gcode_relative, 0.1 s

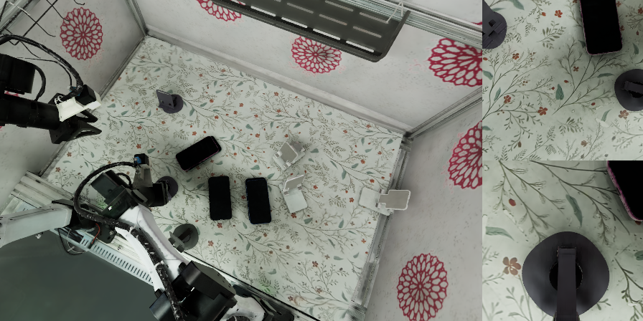R 182 134 99, 38 19 -91, 51 -86 3, 58. L 251 295 273, 39 -32 -86, -66 -75 -2, 31. Camera 161 -170 853, 27 13 -95, 43 -90 0

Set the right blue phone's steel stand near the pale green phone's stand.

T1 G91 G1 X0.3 Y-0.2 Z-0.2 A0.0 B0.0 C0.0 S42.5
T2 G91 G1 X0.0 Y0.0 Z0.0 A0.0 B0.0 C0.0 S32.2
